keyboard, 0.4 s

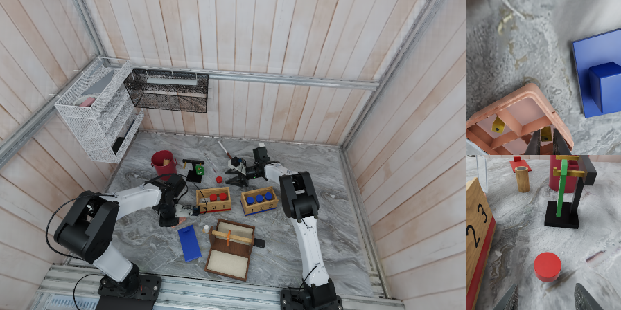R -9 836 564, -93 37 0, 0 0 100, 49. L -226 859 363, 0 100 1, 12 1 -99, 13. Camera 880, 1 77 64, 100 -2 0

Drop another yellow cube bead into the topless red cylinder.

R> d17 r76 s16 k16 e12 l5 x14 L> x13
